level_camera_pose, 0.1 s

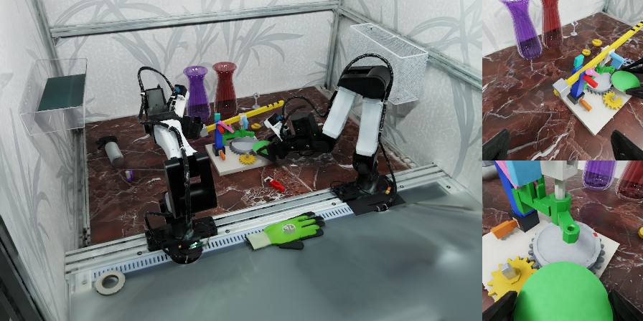R 86 804 1168, -78 41 47, 51 -1 86, 83. L -172 641 1054, 29 46 84, 95 0 -32, 93. Camera 861, 0 60 80, 100 0 0
R522701542422541547551499586083 L457660513529546584595500468093

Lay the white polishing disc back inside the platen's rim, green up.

R521699543421538548552499586042 L457660513529546584595500467094
